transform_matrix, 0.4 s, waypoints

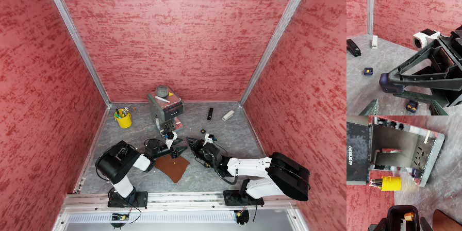R 270 -29 152, 80 53 -29, -10 -36 -93, 30. L 250 11 153, 36 -93 -7, -91 -36 20, 53. Camera -139 79 870, 64 -2 -77, -2 -100 1
right matrix: 0.594 -0.101 0.798 0.270 -0.770 -0.359 0.528 -0.029 0.233 -0.928 -0.291 0.152; gripper: 0.030
left matrix: 0.211 -0.910 0.356 0.250 0.006 -0.363 -0.932 0.011 0.978 0.198 -0.072 0.153; gripper: 0.053

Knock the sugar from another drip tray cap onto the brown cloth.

right matrix: 0.599 -0.082 0.796 0.265 -0.778 -0.293 0.556 -0.024 0.188 -0.952 -0.239 0.170; gripper: 0.019
left matrix: 0.175 -0.909 0.377 0.256 0.045 -0.375 -0.926 0.007 0.984 0.179 -0.024 0.166; gripper: 0.054
